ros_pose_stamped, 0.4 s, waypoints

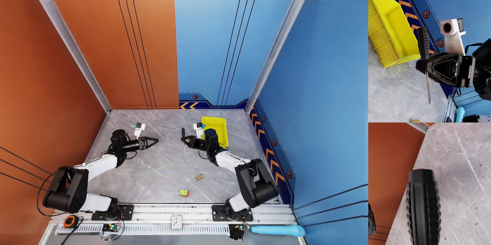R 342 -59 173, 47 84 -28, 36 -47 -80, 16. L 310 95 207, 32 -94 -12, -46 -26 85, 44. Camera -132 -68 881, 65 1 -76, 1 -100 -1
right_pose: {position: {x: 0.3418, y: -0.0591, z: 0.1727}, orientation: {x: -0.799, y: -0.028, z: -0.310, w: 0.514}}
right_gripper: {position: 0.0157}
left_pose: {position: {x: 0.3099, y: 0.0949, z: 0.2070}, orientation: {x: 0.744, y: -0.083, z: 0.281, w: 0.601}}
left_gripper: {position: 0.0441}

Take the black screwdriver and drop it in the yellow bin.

right_pose: {position: {x: 0.4082, y: -0.1708, z: 0.1497}, orientation: {x: -0.938, y: -0.032, z: -0.226, w: 0.262}}
right_gripper: {position: 0.0000}
left_pose: {position: {x: 0.2909, y: 0.1354, z: 0.1941}, orientation: {x: 0.750, y: -0.085, z: 0.250, w: 0.607}}
left_gripper: {position: 0.0444}
